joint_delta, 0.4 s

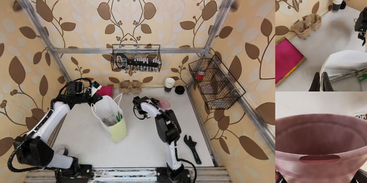R joints 31 119 91 -69 68 -79, 401 -247 155, 44 -82 -37, 89 45 7, 90. L joints -7 83 78 -40 30 26, 382 177 263, 55 -57 -62, -71 -70 2, 4. Camera -122 -94 898, 67 3 -74, 4 -100 0

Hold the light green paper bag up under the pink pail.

R485599500497520571495 L500500498503500500496
